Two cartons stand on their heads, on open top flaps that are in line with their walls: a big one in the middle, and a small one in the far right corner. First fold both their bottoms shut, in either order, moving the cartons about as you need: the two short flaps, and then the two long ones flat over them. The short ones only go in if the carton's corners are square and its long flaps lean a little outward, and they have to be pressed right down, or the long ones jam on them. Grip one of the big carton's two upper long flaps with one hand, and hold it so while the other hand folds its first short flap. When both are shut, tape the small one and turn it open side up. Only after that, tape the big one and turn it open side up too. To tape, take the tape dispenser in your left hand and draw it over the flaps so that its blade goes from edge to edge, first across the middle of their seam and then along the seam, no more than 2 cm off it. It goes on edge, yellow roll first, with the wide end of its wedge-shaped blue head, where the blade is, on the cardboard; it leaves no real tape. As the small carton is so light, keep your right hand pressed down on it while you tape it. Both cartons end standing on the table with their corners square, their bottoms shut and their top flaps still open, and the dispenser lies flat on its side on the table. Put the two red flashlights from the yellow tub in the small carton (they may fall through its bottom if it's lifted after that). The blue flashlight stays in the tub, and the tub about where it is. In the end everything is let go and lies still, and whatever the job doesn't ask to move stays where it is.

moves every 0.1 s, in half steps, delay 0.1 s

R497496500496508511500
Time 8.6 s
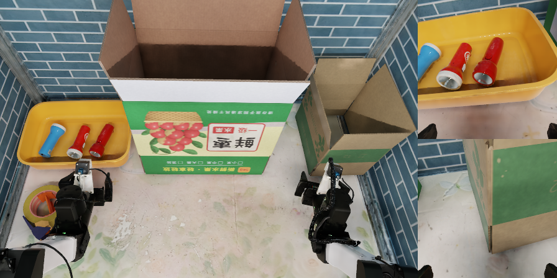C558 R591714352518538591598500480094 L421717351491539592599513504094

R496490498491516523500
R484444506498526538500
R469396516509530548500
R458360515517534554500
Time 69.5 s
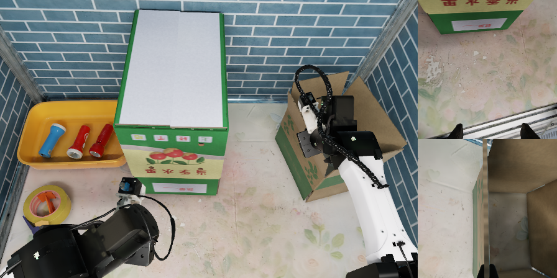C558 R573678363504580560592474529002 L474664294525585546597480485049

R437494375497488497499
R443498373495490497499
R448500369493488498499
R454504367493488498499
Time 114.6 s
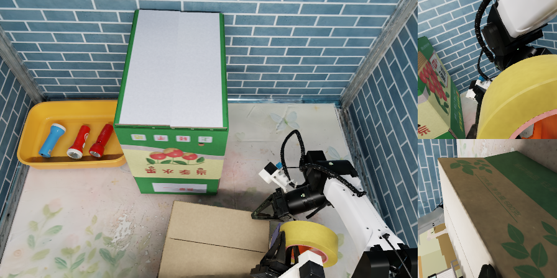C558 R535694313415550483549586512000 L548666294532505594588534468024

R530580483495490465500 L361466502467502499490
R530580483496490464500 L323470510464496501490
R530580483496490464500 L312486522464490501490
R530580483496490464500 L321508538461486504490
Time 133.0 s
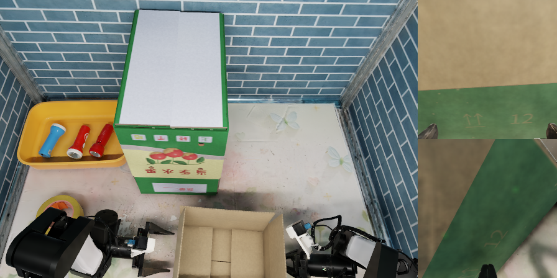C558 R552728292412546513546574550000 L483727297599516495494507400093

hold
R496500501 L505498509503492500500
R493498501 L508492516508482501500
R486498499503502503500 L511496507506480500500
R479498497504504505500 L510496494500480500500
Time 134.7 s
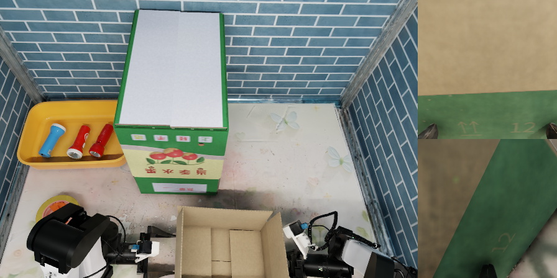C558 R550728292412546514546574549000 L486727296599516503502506400093

R485494492498498507500 L507494499
R485494492498498507500 L507494499
R492496491497496505500 L502498493499506498500
R497498490495494504500 L497500484494510500500
R506498492496492501500 L490502482493514501500
R516498494497490497500 L484502477492518499500
R525496487495488497500 L474504478487514500500
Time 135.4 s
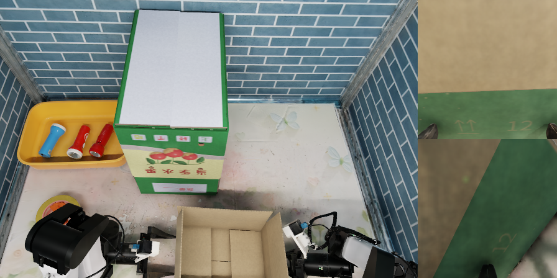C558 R551728292412545511545575549000 L485728295599517499499504400093

R530494480490486498500 L465510480483508501500
R539464481492484491500 L448512507475490511500
R545434486499482483500 L436510533473474517500
R542390494511478470500 L419502568468456527500
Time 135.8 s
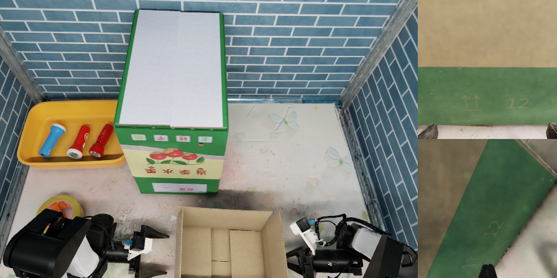C558 R558724294413549508546573550000 L477728299598520504505498400093

R533362493516474460500 L407508583461446535500
R516350484518476456514 L397508592452440540491
R501352476517480452507 L390506590449436542491
R475372464519484451513 L383498588446436545489
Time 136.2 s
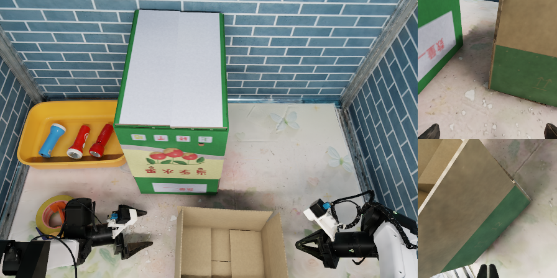C558 R564703299426566513555549567006 L464725316590534528532491406087

R458390459523486447506 L379492586445436546493
R434422456531486450520 L377490587443438548490
R423446460542488454514 L379494583440438550493
R418484446544482466521 L391492581440438550491
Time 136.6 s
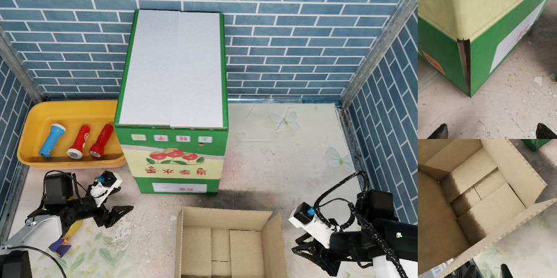C558 R554684291443581516549518585025 L446719336568558546563487423074

R417504442548482476514 L401494578439438551494
R422510435544474490515 L408492577443438553491
R416504437541468502508 L411488577446438553494
R427504472532484510505 L415492573450440552500
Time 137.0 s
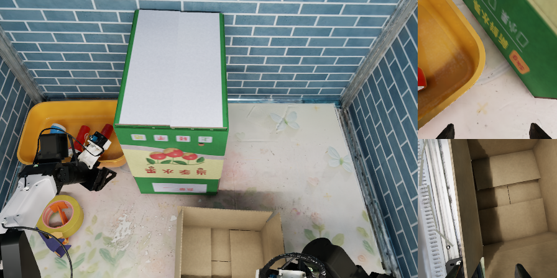C558 R541685270449585513512492599047 L431713356537580547585492447063

R434512496523496512500 L414496572451442551500
R452512517513512513500 L429514575459452542500
R458508515506510513500 L446526582469464534500
R465496511503508516500 L467548572477478522500
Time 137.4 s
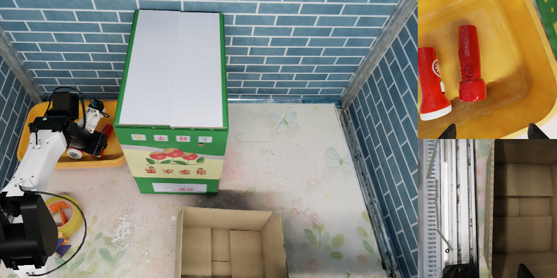C558 R536689265449585514500484599050 L421711376508592539595505470061

R470490507501506517500 L481554568485488513500
R472488507500504516500 L491548536490494506500
R472488507502504514500 L496532517493496504500
R475488508502504514500 L499514496493496504500
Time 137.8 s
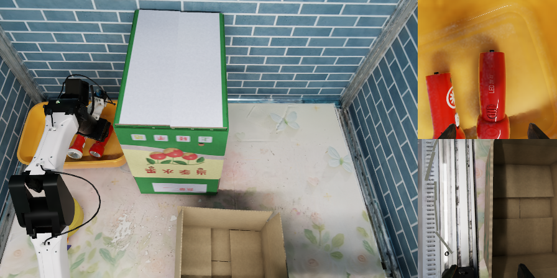C558 R535690265449585514501484599050 L418720389501594534596509475061

R474488506502504514500
R474488506502504514500 L500496497
R477488506503504513500 L500500494
R481490505502504512500 L500502494
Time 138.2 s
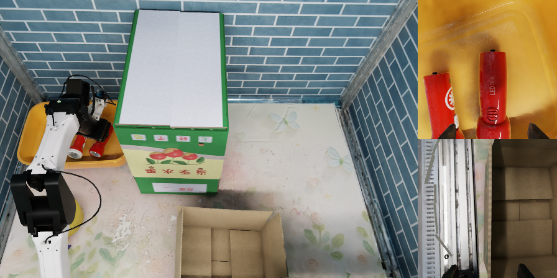C558 R533690265447583514502484599050 L417720389500594534597509476061

R487492506502504509500 L500504494
R493494504 L502504496
hold
hold
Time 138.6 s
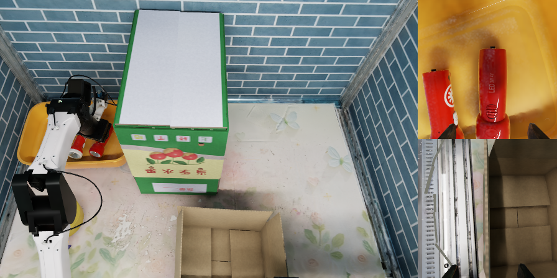C558 R531689266443581515504484599050 L418721388499595532597509476061

hold
hold
R485504504501500504500 L500510516507500499500
R470506507502500509500 L499522530512500498500
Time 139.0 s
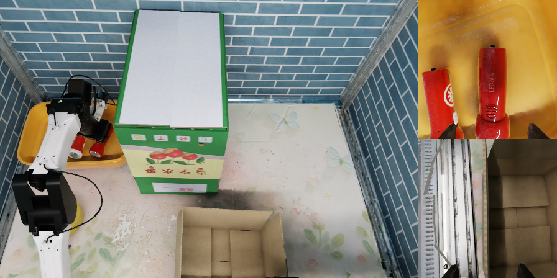C558 R531688266443581516504484599050 L418721388498595532597510476061

R454532510502500509495 L501562536509498498500
R446554514501500504495 L504600533
R455562512500500500484 L504614530
R464554510499500498487 L506608529
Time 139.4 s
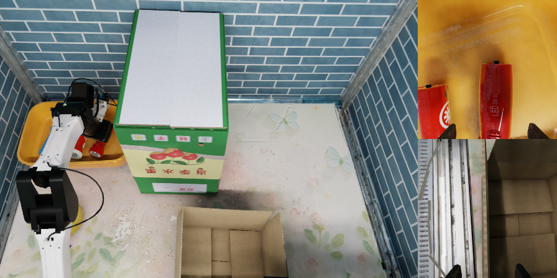C558 R526696267443581516504484599042 L417729392498594535597510478061

R475526508498500501482 L504566530
R484512506500500503488 L502530527507500499500
R493504504500500500479 L503522519504500499488
R500506503500500497485 L502522509500500500488
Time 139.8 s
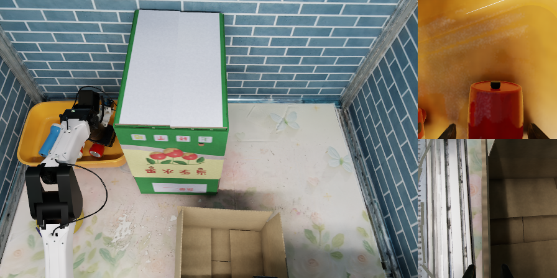C558 R523701268444581516505484599013 L418738396499593536597510478056

R506492500499500490487 L501522502497500500473
R508480501500500484500 L499522498497500500479
R510464499500498479500 L498522494496500501475
R513454500502496477500 L497522490494500500479
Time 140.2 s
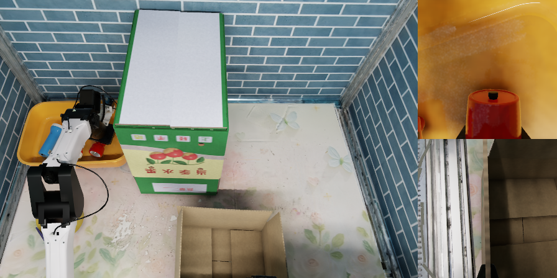C558 R523700268446583516504484599002 L418739397499593536597510478037

R545458504500496484500 L498508478490500501478
R578468505497494490499 L499494467484500500478
R610490513496496493499 L501456470489500499490
R619498515496496493499 L499418477494500500490
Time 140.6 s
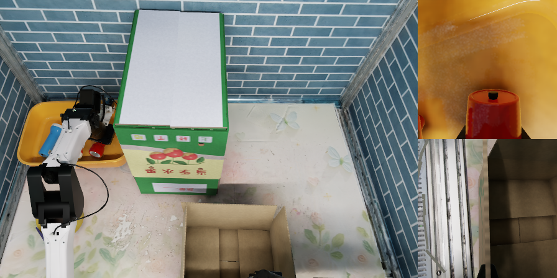C558 R528694270451586516505484599002 L418738396499594534597509478037

R609502531499508496499 L499386490510500499490
R597502541499516496499 L498358501524500501490
R578502559498528494499 L503324500538500499490
R562498568497532497499 L508288506553498495490
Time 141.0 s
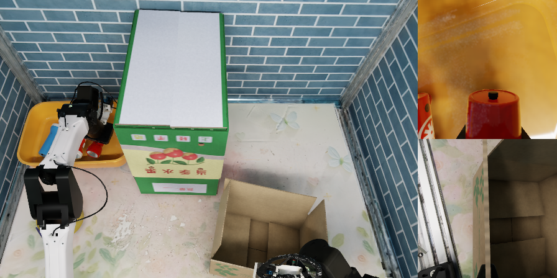C558 R545692281453584529525482595002 L418732392499595532597509477037

R544490581502536499499 L528288487554496481490
R533482592506540500499 L547304469550494466490
R525476602510542502499 L562350427533494449490
R523474609513544503499 L568386401521492441490
